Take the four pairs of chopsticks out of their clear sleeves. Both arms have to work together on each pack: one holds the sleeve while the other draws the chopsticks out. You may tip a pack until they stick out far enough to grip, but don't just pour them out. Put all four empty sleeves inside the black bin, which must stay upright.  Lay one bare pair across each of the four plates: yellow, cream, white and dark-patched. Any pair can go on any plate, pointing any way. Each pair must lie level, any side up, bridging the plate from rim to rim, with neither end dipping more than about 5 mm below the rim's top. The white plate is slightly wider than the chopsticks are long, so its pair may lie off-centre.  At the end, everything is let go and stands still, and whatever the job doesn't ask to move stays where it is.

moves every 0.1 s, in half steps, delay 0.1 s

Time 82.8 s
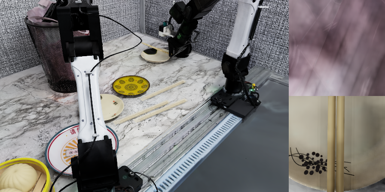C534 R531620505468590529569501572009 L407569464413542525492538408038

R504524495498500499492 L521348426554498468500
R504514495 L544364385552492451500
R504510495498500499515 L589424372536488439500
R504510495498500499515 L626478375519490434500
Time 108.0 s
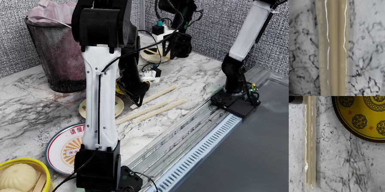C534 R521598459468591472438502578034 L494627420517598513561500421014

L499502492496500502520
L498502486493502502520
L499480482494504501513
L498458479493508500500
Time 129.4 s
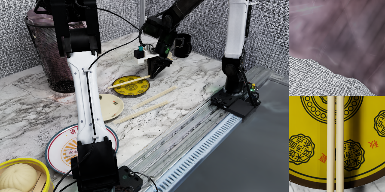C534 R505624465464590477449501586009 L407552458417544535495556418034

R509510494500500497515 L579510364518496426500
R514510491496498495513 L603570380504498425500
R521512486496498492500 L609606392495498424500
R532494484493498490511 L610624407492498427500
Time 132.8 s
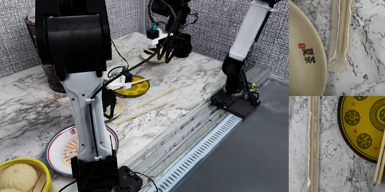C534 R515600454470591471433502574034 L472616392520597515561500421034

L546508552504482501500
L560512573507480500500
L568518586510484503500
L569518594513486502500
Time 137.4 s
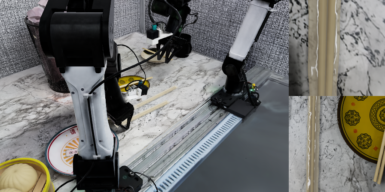C534 R515600454470591471433502574034 L483628393519597516563500423034

L500500503501498498476
L502500501501500498487
hold
hold
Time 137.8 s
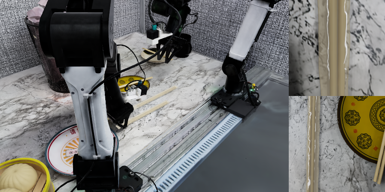C534 R515600454470591471433502574034 L483628393519597516564500423014

hold
L502502494497500500505
L501502488494500501500
L495492466482498504500
L490482447472496511500
L477444430458496526500
L466408429449496542500
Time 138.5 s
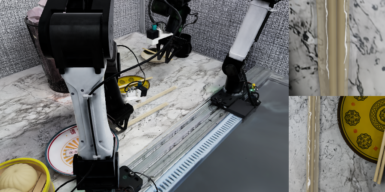C534 R515600454470591471433502574034 L483626389518598509565496424014

L461378448449500554500
L462364461451502558500
L472382484462502551500
L480406500469502544500
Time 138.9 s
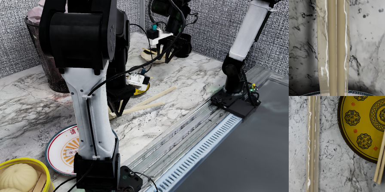C534 R515600454470591471433502574034 L480608387496600492565496424014

L490446510481502528500
L500472523495504516500
L509498534509504502500
L517510548518506493500
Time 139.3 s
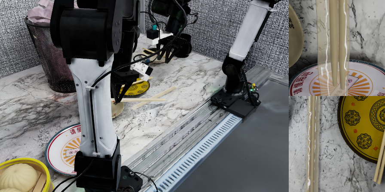C534 R515600454470591471433502574034 L479600389485598484564498423014

L523532562533508480500
L528552569544510468500
L525566554546512459500
L522560551551514456500
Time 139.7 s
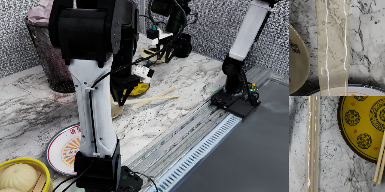C534 R515600454470591471433502574034 L481607392492600494563500422014

L504548535544514458500
L488538519538514463500
R499500502 L458508509528508469500
R496498502499502502500 L438486499521504476500
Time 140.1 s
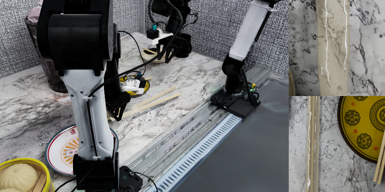C534 R515600454470591471433502574034 L478618389511599505563497422014

R483502492499498502500 L421464508519498482500
R470504480500496503500 L416456509517496488500
R466506472500492500500 L431462518515494494500
R467510470498490499500 L444468528513492500500
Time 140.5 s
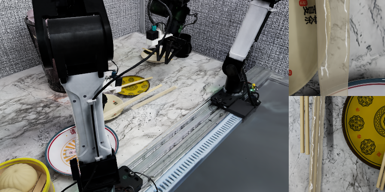C534 R514600451470590469430501572034 L463616387518598512569496428014

R475508486 L472480527510498500500
R480502500 L489486524508502499500
R484498508 L496490522507504498500
R484498508 L496490522507504498500
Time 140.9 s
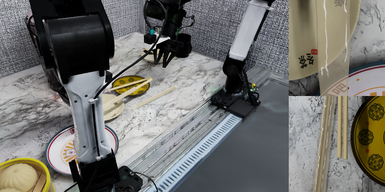C534 R512601447473591467427503568034 L458614388517597515571499430014

R487500508 L497490520507502498500
R487500508 L498490523507502498500
R488500506 L498490519506502499500
R494500505 L500494513
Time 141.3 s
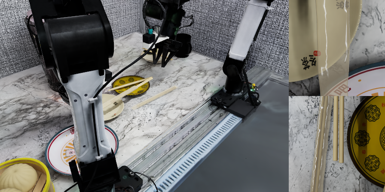C534 R511601448472591468427502569034 L458613389517597516571499430014

L501498506
hold
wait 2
R482502497503506502500
R466506492505512504500
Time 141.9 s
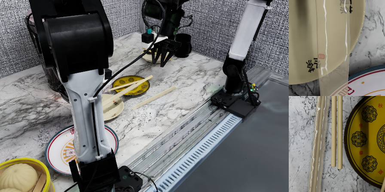C534 R510601448472590468428502570034 L458613390518597517571499429014

R453520480508510503500
R450536470509506502500
R468548476508502499500
R488556486508500496500
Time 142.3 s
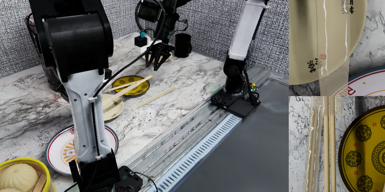C534 R504603443470590469429500571034 L458613390518597518571500429014

R511554496506500492500
R521548498504500488500
R518534499504500491500
R516524499505500494500
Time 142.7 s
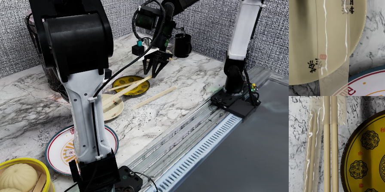C534 R503609441472591469429502571034 L458613390518597518571500429014

R514520501504500495500
R514518501504500495500
R514518501504498495500
R514516501505498494500
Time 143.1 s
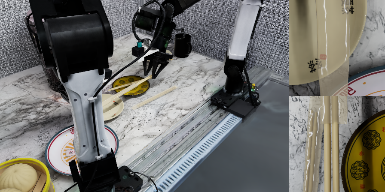C534 R503610441472591469429502571034 L458613390518597518571500429014

R512514501504500495500
R509508502
R507506500
hold
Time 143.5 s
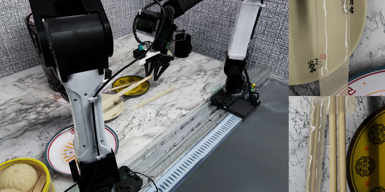C534 R505612441474592470429503571034 L458613390518597518571500429014

hold
R498498499502498501466
R500498497502496501466
R508498503500494500487 L498500496500502500500
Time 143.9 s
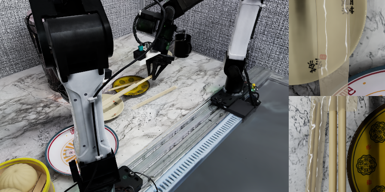C534 R505612441474592471429503571011 L458613390518597518571500429014

R515498506500492500492 L494500491500504500500
R530498517500490500492 L489500484500506500500
R544496525498490499492 L484502475498508499500
R558494539498490499492 L475502466
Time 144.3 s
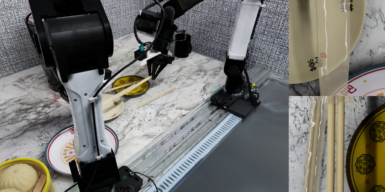C534 R506612443474592471428501569009 L457613390518597518569500428014

R569492544498490499491 L473502460
R566492542496492499491 L476502459
R560492537496494499492 L479500462500502497500
R542490527494498501491 L484498468501500498500
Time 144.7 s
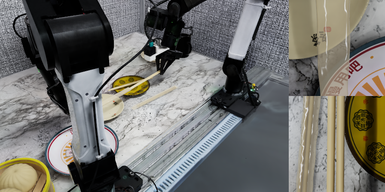C534 R514612452474593473428501569009 L451614386517597517569501428014

R530490520496502502491 L489496474501496498500
R518490506 L499494482
R512492497 L504496488
R508492493494498501491 L508496489
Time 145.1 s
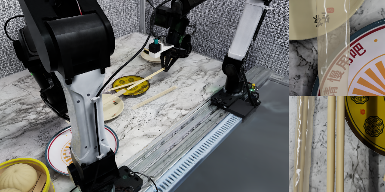C534 R518612457474593473429500571009 L448614383516597518571501429014

R508492493494498501491 L507496490
R508492493494498501491 L507496490
R506492495494500501491 L507496490
R504492495 L506496492
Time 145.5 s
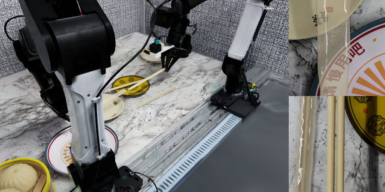C534 R519612457475593473429501570009 L448614383516597518571501429014

R501492496 L505498494
R500494497 L502500497
R498496499
hold
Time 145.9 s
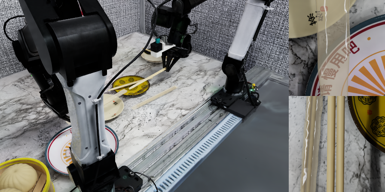C534 R519611456474592471429502570009 L449613382517597518571500429014

hold
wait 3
R503498510 L496478499500500503500
R507498520500498503491 L493458500501500506500
R514496538498502503491 L477412510509498514500
